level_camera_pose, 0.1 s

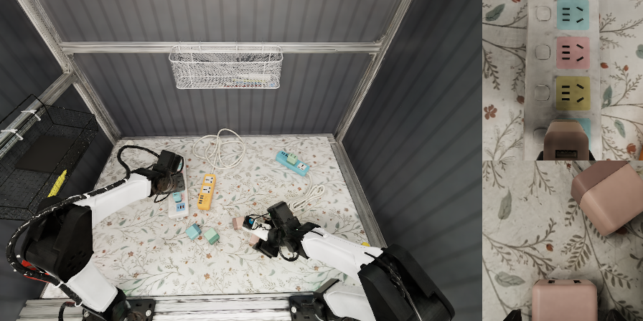R 60 767 258, -50 84 21, 38 0 93, 60. L -268 709 458, -10 85 51, 98 -2 21, 25. Camera 793, 0 77 63, 100 0 0
R515692315450584521538500593060 L433677364490585551598498521025

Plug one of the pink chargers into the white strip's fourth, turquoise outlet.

R515692314450584521538500592060 L433684363489587549598500521010
